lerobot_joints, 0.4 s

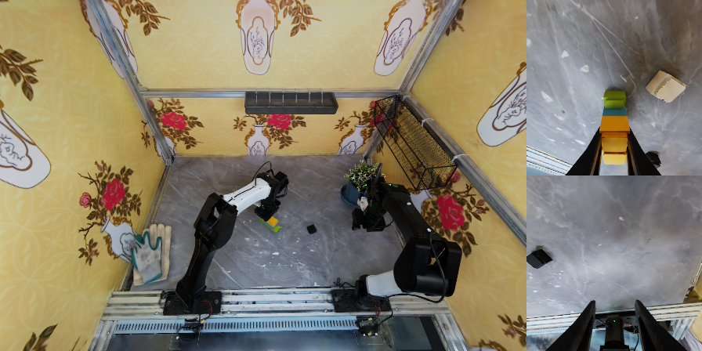R joints -9 83 63 -72 -1 0, 230 -340 117, -1 0 -100, -15 -99 0, 53. L joints -41 125 103 -67 1 -90, 319 28 58, -1 -1 -100, 76 -65 0, 29. Camera -133 58 885, 64 -1 -77, -2 -100 0
{"right_j1.pos": -8.9, "right_j2.pos": 82.8, "right_j3.pos": 63.5, "right_j4.pos": -71.9, "right_j5.pos": -0.7, "right_j6.pos": -0.2, "right_grip.pos": 57, "left_j1.pos": -41.0, "left_j2.pos": 125.4, "left_j3.pos": 102.5, "left_j4.pos": -66.9, "left_j5.pos": 0.8, "left_j6.pos": -90.1, "left_grip.pos": 31}

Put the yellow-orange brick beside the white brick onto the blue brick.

{"right_j1.pos": -2.1, "right_j2.pos": 84.0, "right_j3.pos": 62.4, "right_j4.pos": -69.5, "right_j5.pos": -0.7, "right_j6.pos": 2.7, "right_grip.pos": 59, "left_j1.pos": -41.0, "left_j2.pos": 125.4, "left_j3.pos": 103.4, "left_j4.pos": -67.7, "left_j5.pos": 0.8, "left_j6.pos": -90.1, "left_grip.pos": 0}
